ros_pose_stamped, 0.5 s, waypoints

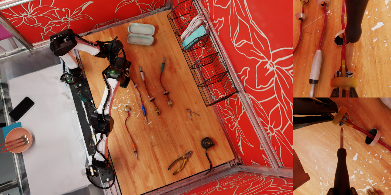R 261 109 125, 10 14 -99, 70 -71 -3, 18. L 308 192 48, 42 -69 -59, -84 -4 -54, 14. Camera 246 -350 1400, 9 24 -97, 94 -33 1
right_pose: {position: {x: 0.2610, y: 0.1087, z: 0.1247}, orientation: {x: -0.921, y: -0.379, z: -0.073, w: 0.046}}
right_gripper: {position: 0.0181}
left_pose: {position: {x: 0.3077, y: 0.1921, z: 0.0475}, orientation: {x: 0.567, y: -0.689, z: 0.446, w: 0.066}}
left_gripper: {position: 0.0139}

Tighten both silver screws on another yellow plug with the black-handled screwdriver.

right_pose: {position: {x: 0.2634, y: 0.1129, z: 0.1208}, orientation: {x: -0.922, y: -0.377, z: -0.073, w: 0.049}}
right_gripper: {position: 0.0045}
left_pose: {position: {x: 0.3076, y: 0.1920, z: 0.0475}, orientation: {x: 0.567, y: -0.689, z: 0.447, w: 0.065}}
left_gripper: {position: 0.0000}
